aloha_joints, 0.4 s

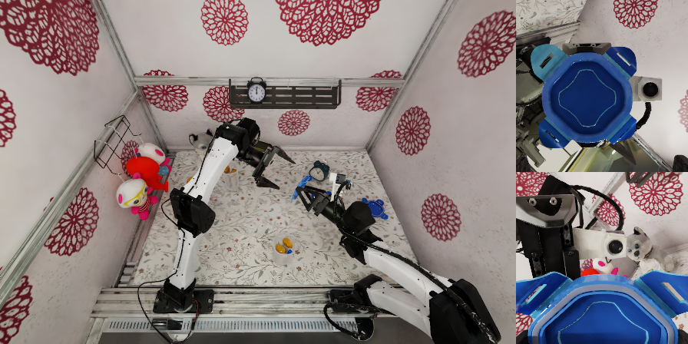R joints 23 60 23 42 -24 50, 280 -101 294, 66 75 12, 58 -40 -71, 85. L joints -28 127 141 -91 70 -55, 310 -33 339, -35 -87 -34, 49 -49 72, 93. Camera -130 53 879, 64 0 -77, 0 -100 0
[-0.484, 2.220, 2.464, -1.587, 1.228, -0.952, 1.00, 0.404, 1.040, 0.395, 0.742, -0.411, 0.865, 0.91]

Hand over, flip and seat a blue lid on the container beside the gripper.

[-0.484, 2.243, 2.483, -1.617, 1.231, -0.939, 1.00, 0.407, 1.037, 0.406, 0.778, -0.407, 0.880, 0.80]
